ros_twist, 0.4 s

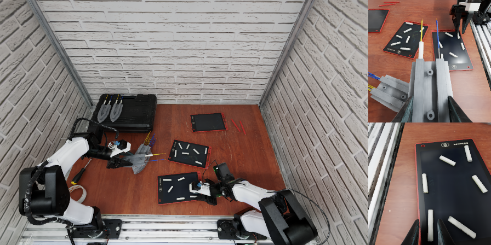R 135 -119 32, -1 76 -65, 100 0 -2, 22. L 256 184 155, 5 -81 -58, -100 -7 1, 42. Camera -134 -58 910, 63 0 -78, 0 -100 1

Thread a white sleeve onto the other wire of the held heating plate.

right_twist: {linear: {x: 0.003, y: -0.002, z: -0.025}, angular: {x: 0.00, y: 0.00, z: 0.00}}
right_gripper: {position: 0.022}
left_twist: {linear: {x: 0.000, y: 0.000, z: 0.000}, angular: {x: 0.00, y: 0.00, z: 0.00}}
left_gripper: {position: 0.000}
